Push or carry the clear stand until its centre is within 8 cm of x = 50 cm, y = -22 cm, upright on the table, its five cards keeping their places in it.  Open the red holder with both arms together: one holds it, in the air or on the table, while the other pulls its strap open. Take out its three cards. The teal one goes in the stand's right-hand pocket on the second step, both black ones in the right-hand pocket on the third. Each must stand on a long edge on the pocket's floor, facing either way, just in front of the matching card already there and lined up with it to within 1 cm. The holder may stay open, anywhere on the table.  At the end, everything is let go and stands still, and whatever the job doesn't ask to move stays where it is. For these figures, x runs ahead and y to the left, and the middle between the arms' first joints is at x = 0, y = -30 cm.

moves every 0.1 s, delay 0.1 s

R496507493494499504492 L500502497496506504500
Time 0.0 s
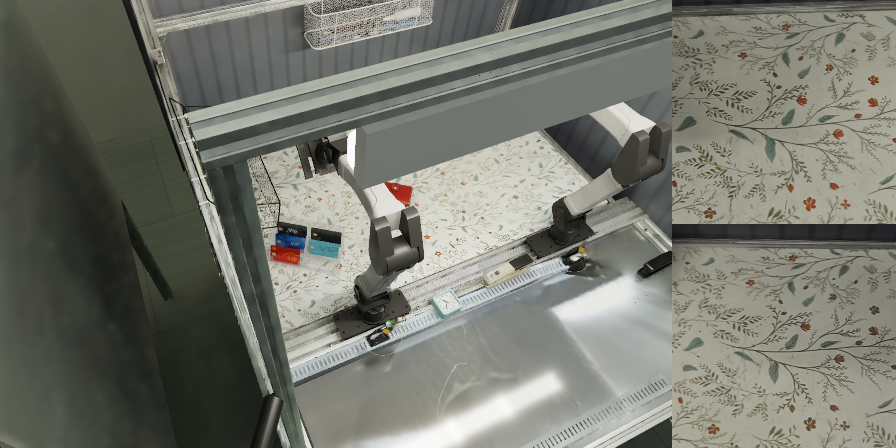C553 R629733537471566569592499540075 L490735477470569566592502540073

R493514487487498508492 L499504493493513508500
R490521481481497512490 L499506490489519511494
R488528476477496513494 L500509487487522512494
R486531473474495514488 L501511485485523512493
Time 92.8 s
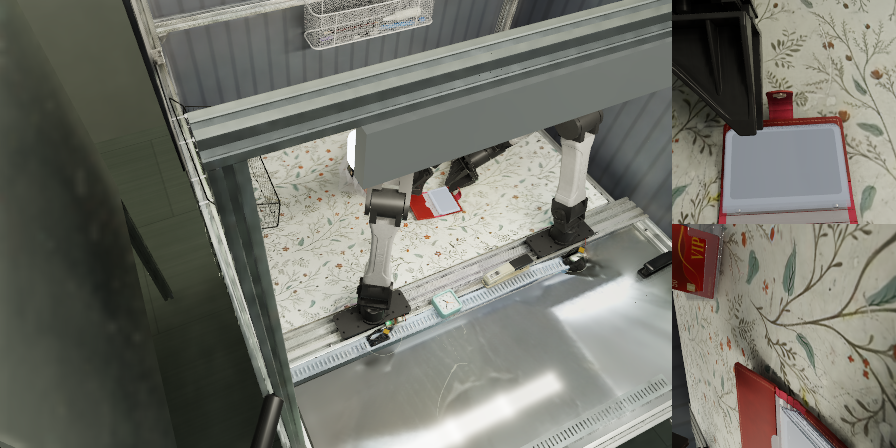C553 R587782502416549475548587511036 L564774489571567522527502404000

R510489507502497503500 L533522505496497497500
R504490506503497504500 L525525504496497498500
R500493504502497504500 L516528504497497499500
R499495503502498504500 L513531503497497499500
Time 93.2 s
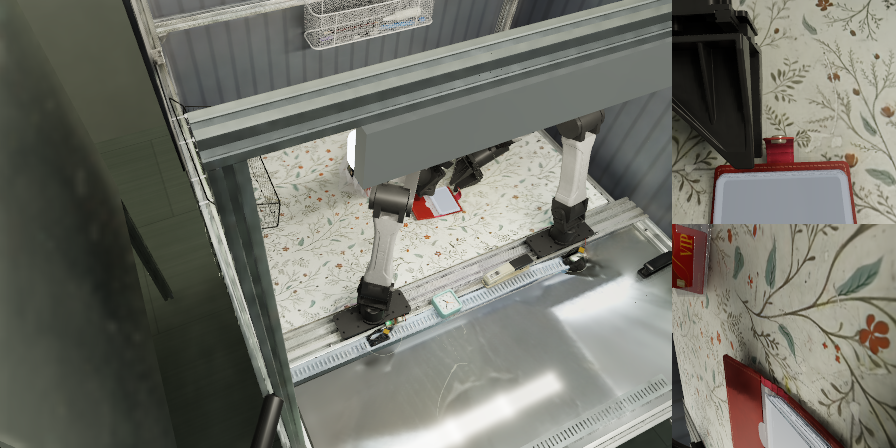C553 R590782502418550474549586512036 L574777492573564523529502404000

R498495504501498504500 L509529499496498500500
R498495504501499504500 L507522495496499500500
R498494504501499504500 L505516495496500500500
R498493505501499504500 L503518495496500500500
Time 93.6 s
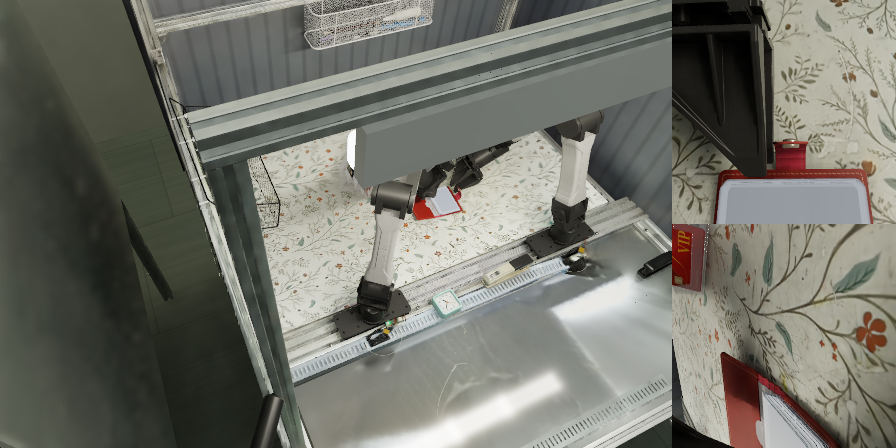C553 R591783502418550474549586512036 L576781493573564525531502405000

R498493504501499504500 L502523494496500501500
R498493504501499504500 L502526493496500501500
R498494505502499503500 L502528491495500501500
R498495505502499503500 L502527491495500501500
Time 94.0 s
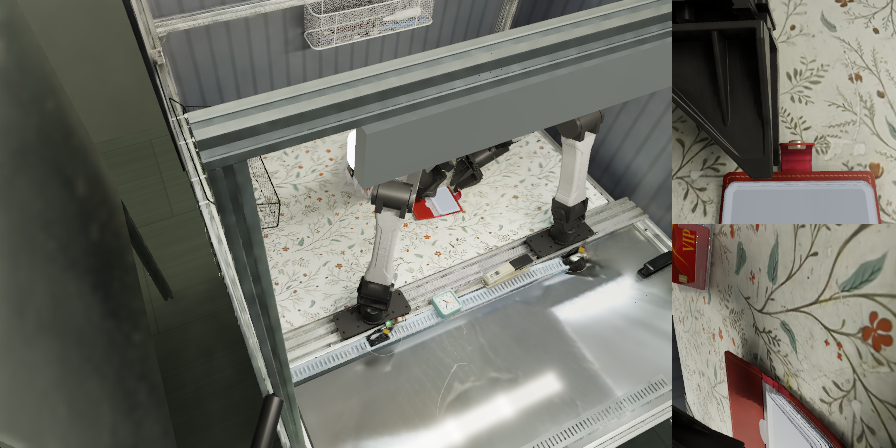C553 R590782502417549474547587512036 L576783494573564525531502405000

R499496504 L502525492495500501500
R500498501 L502525492495500501500
L502524492495500501500
L502523491495501501500
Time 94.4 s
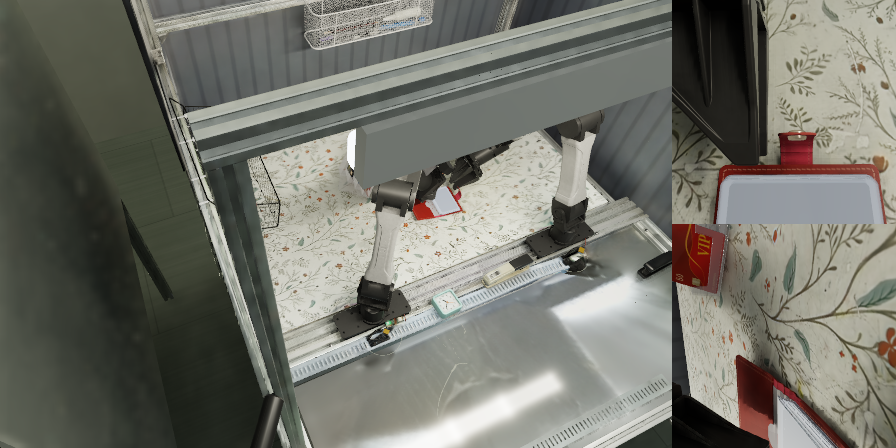C553 R590781504416547474545588514036 L576785494573564525531502405000

L502520491495501501500
L502518491496501501500
L502517491496501501500
L502517491496501501500
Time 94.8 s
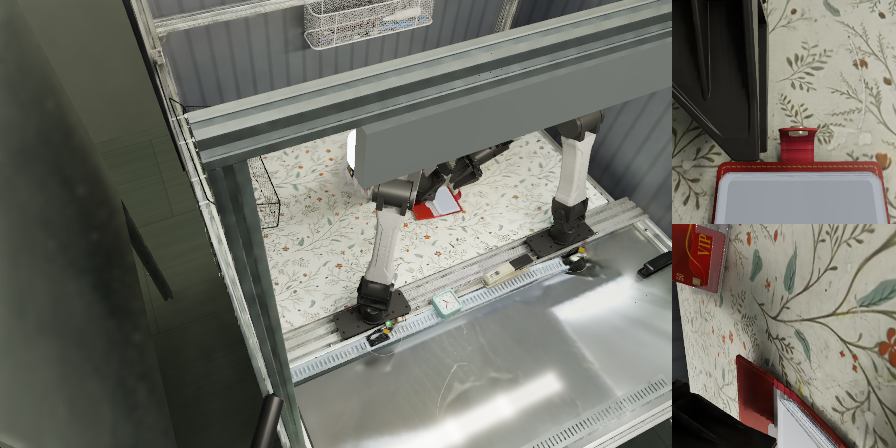C553 R590781504416547474545588514036 L576786494573564525531502405000

L502517490495501501500
L501515490495501501500
L501510493497500500500
L501509493497500500500
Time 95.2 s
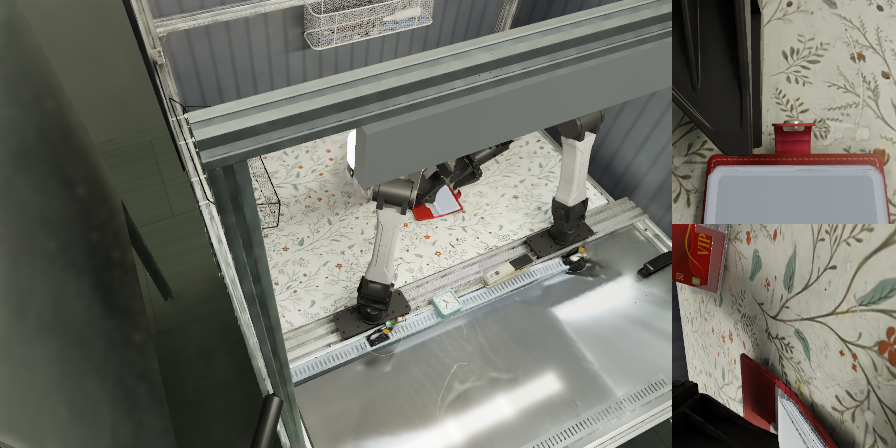C553 R590781503416547474545588514036 L576788493573564524531501405000

L500509493497500500500
L500509493496500501500
L500509493496500501500
L499509493496500502500
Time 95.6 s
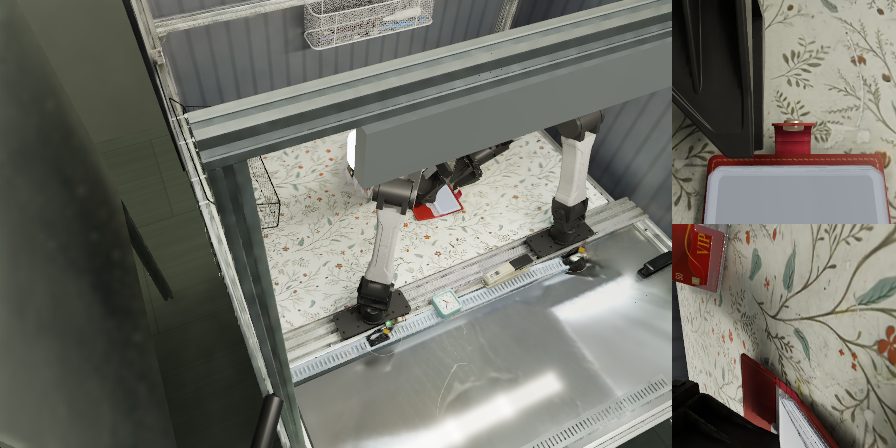C553 R590781503416547474545588514036 L577788493573563525531501405000

L499509493496500502500
L499509493496500502500
L499509493496500501500
L499508493496500501500
L499508493496500501500
R496500499 L499509493496500502500
R493500498 L499508493496500501500
R493500499 L499508493496500501500
R492500499 L499508493496500501500
R492501499 L499508493496500501500
R492501500 L499509493496500502500
